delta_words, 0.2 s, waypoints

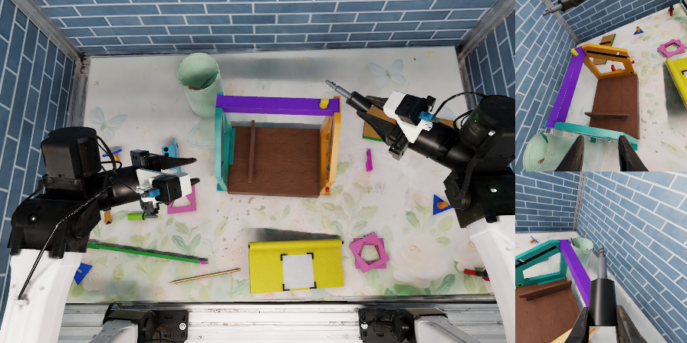R 183 527 254, -77 23 59, 52 -31 80, 23. L -133 560 151, 82 47 34, 11 45 -89, 33. Camera 868, -2 97 26, 100 2 0

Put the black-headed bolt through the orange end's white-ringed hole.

R right 60 down 40 away 30 tipaway 33 ccw 11 tipright 14 close 23 L left 70 down 60 near 10 tipnear 27 ccw 30 tipright 1 close 1
